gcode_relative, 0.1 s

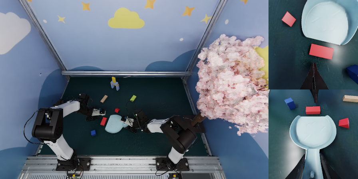R 237 -10 27, 15 71 -68, 97 -23 -3, 32. L 302 206 28, 2 -48 -88, -100 0 -2, 0. Camera -87 -57 894, 61 -1 -79, 0 -100 1

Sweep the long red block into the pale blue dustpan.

T1 G91 G1 X0.0 Y0.0 Z0.0 A0.0 B0.0 C0.0 S0.0
T2 G91 G1 X-0.3 Y0.4 Z-0.6
